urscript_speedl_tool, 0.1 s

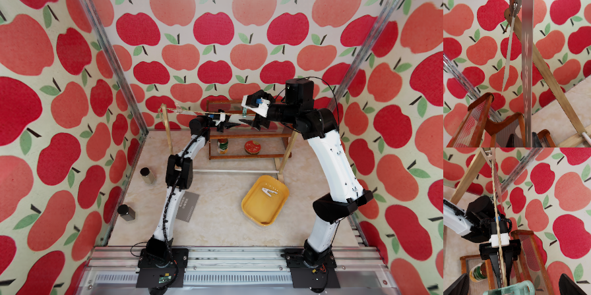R 86 404 507, -80 31 52, 24 -62 74, 77. L 77 559 610, 97 -15 -19, -8 57 -82, 10. Camera 882, 0 77 64, 100 -1 0

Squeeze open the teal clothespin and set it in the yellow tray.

speedl(in_tool([-0.015, -0.005, 0.012, 0.12, 0.09, -0.03]), a=5) # right
rq_move(45) # right
speedl(in_tool([0.000, 0.000, 0.000, 0.00, 0.00, 0.00]), a=5) # left
rq_move(229) # left
